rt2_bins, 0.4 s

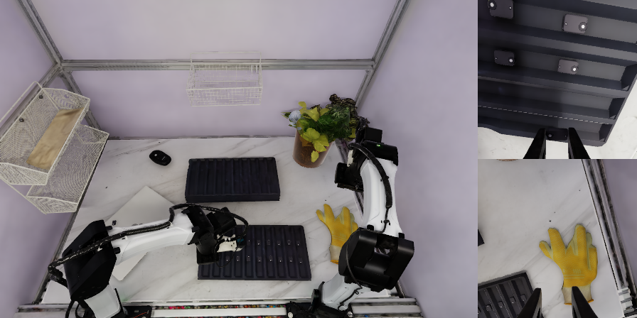R 331 -410 212, 28 -9 -96, -30 -95 0, 27. L 172 28 53, 3 -5 -100, -99 -10 -2, 17. Camera -121 -55 905, 63 -2 -77, -2 -100 0

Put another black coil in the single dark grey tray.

0 128 128 128 128 128 128 182 128 122 123 130 128 121 251
